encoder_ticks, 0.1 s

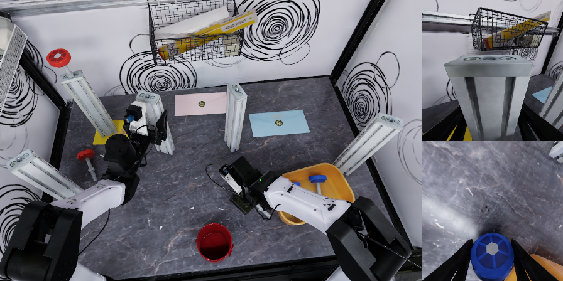R joints 39 101 57 -31 6 -9, 286 -99 31, 27 7 -96, 71 -69 15, 61. L joints -14 98 45 55 3 0, 478 178 239, 96 -29 3, -29 -96 -1, 71. Camera 15 4 865, 50 1 -87, -1 -100 -1
2493,3200,2699,1691,2119,1948,61,1885,3163,2557,2670,2085,2053,71

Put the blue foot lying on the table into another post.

2489,3201,2697,1695,2110,1943,39,1886,3167,2555,2670,2081,2055,39
